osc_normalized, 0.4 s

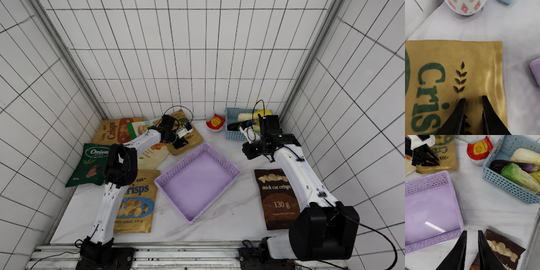R 376 -256 195, 50 24 -83, 43 -90 -1, 21. L 555 39 20, 33 -54 -77, -86 -51 -1, 21. Camera -54 -65 801, 65 0 -76, 0 -100 0

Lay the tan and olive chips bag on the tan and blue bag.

[-0.002, 0.000, -0.001, 0.000, 0.000, 0.000, 0.55, -0.001, -0.021, 0.035, -0.017, -0.012, -0.010, 0.66]
